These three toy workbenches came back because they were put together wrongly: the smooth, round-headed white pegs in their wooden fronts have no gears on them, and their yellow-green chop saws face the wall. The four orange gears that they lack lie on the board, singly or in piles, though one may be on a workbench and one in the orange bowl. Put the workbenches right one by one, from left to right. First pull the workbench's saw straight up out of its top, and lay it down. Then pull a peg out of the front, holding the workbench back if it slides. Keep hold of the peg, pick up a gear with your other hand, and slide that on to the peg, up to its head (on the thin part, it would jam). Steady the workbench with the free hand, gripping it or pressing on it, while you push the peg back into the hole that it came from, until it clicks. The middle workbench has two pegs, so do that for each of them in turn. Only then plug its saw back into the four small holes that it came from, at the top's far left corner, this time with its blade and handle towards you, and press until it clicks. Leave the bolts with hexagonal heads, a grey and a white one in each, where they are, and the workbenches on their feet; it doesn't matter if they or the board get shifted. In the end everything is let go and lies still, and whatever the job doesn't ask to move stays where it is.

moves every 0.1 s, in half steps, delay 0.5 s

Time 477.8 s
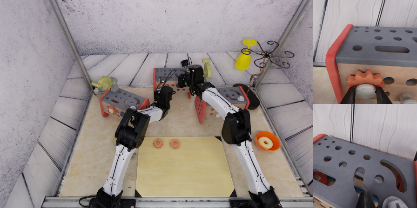C550 R533670449466540585593500537000 L506682439494523597600499506026

R507630490470502487500 L494500502494508502490
R511672482458502484500 L492498503494508502490
R516708471447502479500 L477498509497506502490
R519734461442502476500 L465498516498502501490
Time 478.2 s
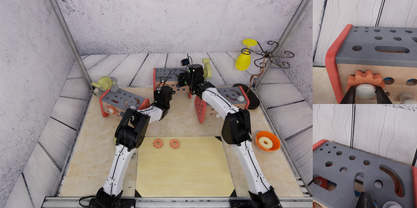C550 R532668450465536586593500538000 L506682439495523597600498505026

R523754453437502475500 L447496527502498499490
R525778444429502471500 L431494534503492498490
R525776444429502471500 L411494541505488496490
R525774444430502472500 L394492549508484497490
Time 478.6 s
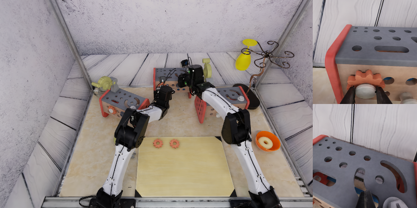C550 R532670450466540585593500538000 L506682439496524597600499504026

R525774444430502472500 L379490552510478497490
R527774443430502472500 L363488557513472498490
R527774443429502471500 L359488558513472498490
R527776443429502471500 L357490559513470498490
